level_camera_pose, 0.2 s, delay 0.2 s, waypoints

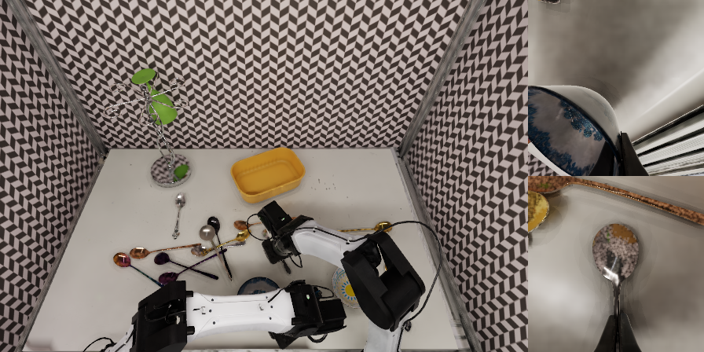R 41 870 408, -11 95 29, 90 -3 44, 5. L 17 822 204, -23 94 25, 52 34 -78, 5. Camera 889, 0 78 62, 100 0 0
R510717352489595529590497544005 L504705301477594525552534422005

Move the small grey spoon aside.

R509718353487595529589498545000 L507707302481594527554533423000
